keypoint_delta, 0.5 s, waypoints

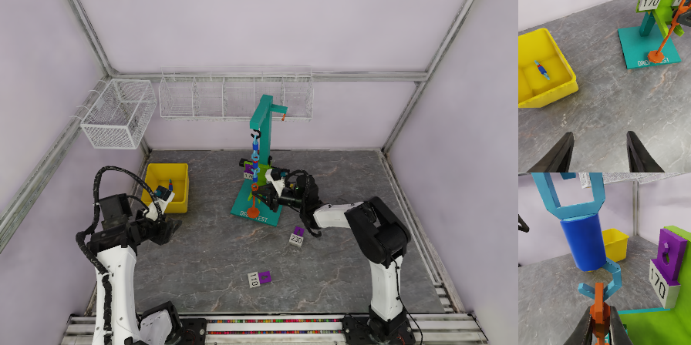R -6 724 505, -95 9 29, 30 16 94, 16. L -263 673 365, 30 70 64, 90 2 -44, 53. Camera 877, 1 77 63, 100 -1 0

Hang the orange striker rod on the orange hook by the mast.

R499480485504500515495495486 L500500500496500502504500498
